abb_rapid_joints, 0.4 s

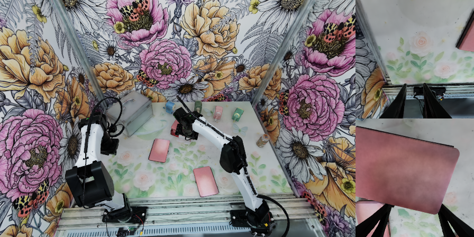R joints 41 138 130 -67 12 51, 422 10 79, 32 -1 -95, -20 -98 -5, 86. L joints 20 87 78 -80 0 20, 242 396 156, 0 1 -100, 0 -100 -1, 31. Camera -130 66 885, 64 0 -76, 3 -100 2
T_ROB_R: MoveAbsJ [40.9,138.2,129.7,-66.9,12.1,50.6], vmax, fine, tool0;
T_ROB_R: g_MoveTo 85.5;
T_ROB_L: MoveAbsJ [20.3,86.9,78.0,-80.3,-0.4,20.2], vmax, fine, tool0;
T_ROB_L: g_MoveTo 30.9;

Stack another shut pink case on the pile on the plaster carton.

T_ROB_R: MoveAbsJ [40.8,138.2,129.7,-66.1,11.5,50.2], vmax, fine, tool0;
T_ROB_R: g_MoveTo 69.9;
T_ROB_L: g_MoveTo 29.7;
